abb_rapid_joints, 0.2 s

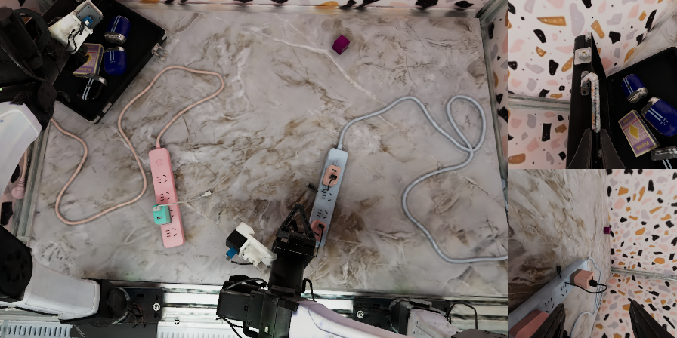R joints 83 98 57 -56 67 10, 185 -64 136, 91 -16 -38, 37 -11 92, 60. L joints 10 107 77 3 7 62, 546 394 211, 90 5 -43, -33 -55 -77, 8. Camera 132 8 769, 23 2 -97, 4 -100 -1
T_ROB_R: MoveAbsJ [83.1,97.9,57.1,-55.6,66.9,9.5], vmax, fine, tool0;
T_ROB_R: g_MoveTo 59.7;
T_ROB_L: MoveAbsJ [10.4,107.1,77.0,3.3,6.6,62.2], vmax, fine, tool0;
T_ROB_L: g_MoveTo 8.1;

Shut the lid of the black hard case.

T_ROB_L: MoveAbsJ [5.9,103.2,61.6,15.5,2.4,60.0], vmax, fine, tool0;
T_ROB_L: g_MoveTo 0.0;
